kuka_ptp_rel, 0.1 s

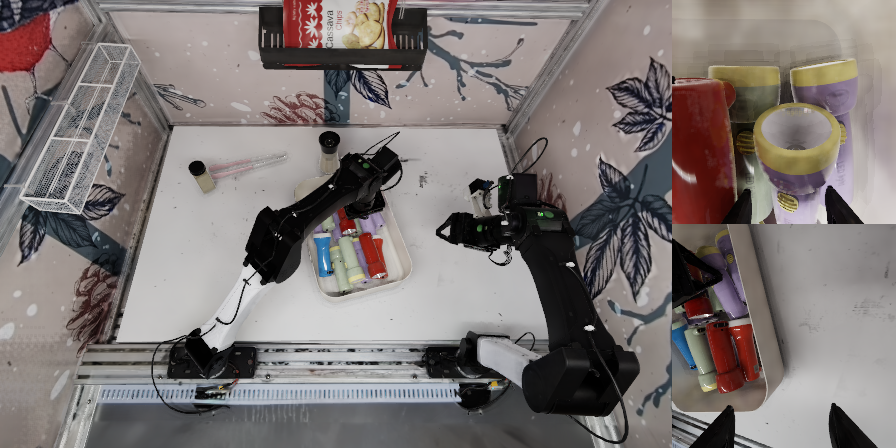R joints -3 69 61 -62 -24 6, 259 -250 185, 33 40 -86, 0 -91 -42, 60. L joints -45 144 137 -71 -4 -60, 385 -57 71, 19 -6 -98, 26 -96 11, 45. Camera -90 32 911, 46 -2 -89, 0 -100 2

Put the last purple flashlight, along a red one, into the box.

R: GRIP(59.7)
L: PTP_REL {A1 0.16, A2 -3.37, A3 -2.47, A4 0.71, A5 -0.35, A6 0.20}
L: GRIP(43.8)
